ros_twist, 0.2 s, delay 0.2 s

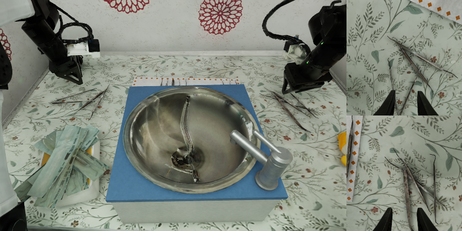R 431 -319 82, 32 4 -95, 17 -99 1, 34. L 477 337 90, 13 -23 -96, -93 -36 -4, 29. Camera -71 13 486, 70 3 -72, 3 -100 -2

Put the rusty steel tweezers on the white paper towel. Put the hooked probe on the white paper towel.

right_twist: {linear: {x: -0.010, y: -0.006, z: -0.031}, angular: {x: 0.03, y: 0.01, z: 0.01}}
right_gripper: {position: 0.035}
left_twist: {linear: {x: -0.011, y: 0.050, z: -0.026}, angular: {x: -0.01, y: 0.02, z: -0.18}}
left_gripper: {position: 0.030}
